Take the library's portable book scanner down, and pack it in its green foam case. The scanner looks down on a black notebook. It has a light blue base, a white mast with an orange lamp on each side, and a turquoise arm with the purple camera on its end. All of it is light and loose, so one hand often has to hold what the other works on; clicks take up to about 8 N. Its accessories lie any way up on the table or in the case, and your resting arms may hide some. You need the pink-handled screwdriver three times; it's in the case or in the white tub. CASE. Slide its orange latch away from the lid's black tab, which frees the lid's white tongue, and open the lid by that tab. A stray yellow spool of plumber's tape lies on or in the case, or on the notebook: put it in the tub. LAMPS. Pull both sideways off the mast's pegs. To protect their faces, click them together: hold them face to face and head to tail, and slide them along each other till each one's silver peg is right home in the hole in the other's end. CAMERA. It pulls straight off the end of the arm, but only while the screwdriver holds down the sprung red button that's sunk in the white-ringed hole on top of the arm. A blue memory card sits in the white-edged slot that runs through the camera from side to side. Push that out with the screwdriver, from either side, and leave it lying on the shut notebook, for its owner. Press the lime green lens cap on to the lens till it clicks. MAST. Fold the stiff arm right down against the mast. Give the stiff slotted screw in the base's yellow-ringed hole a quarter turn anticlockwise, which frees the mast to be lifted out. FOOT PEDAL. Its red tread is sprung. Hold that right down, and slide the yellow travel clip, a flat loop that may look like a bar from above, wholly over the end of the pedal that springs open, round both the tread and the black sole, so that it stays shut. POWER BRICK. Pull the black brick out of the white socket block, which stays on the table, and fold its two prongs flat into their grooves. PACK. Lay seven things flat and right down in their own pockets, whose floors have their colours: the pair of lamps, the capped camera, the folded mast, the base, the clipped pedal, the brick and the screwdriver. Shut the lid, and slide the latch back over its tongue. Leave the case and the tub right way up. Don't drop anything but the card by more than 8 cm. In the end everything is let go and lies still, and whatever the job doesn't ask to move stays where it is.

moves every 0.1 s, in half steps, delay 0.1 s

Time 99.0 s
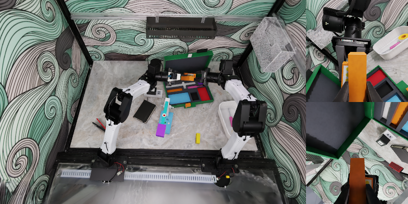C560 R553684405416534541491567426024 L544679396599509494490560421024

R485494497 L521458492516508489490
R481494497 L520466496514508489490
R479494498 L524466498514508489490
R480494500 L526464499514508489490
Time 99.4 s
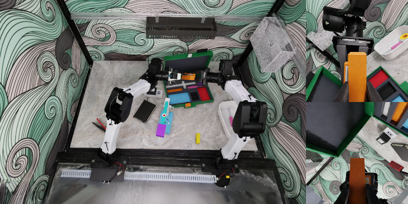C560 R552682404415534541491567426024 L545679397599508494490562422024

R484494501 L522460496514506489490
R486496503 L519458494513506492490
R484496501 L517458493513504492490
R484496501 L517458493513504492490
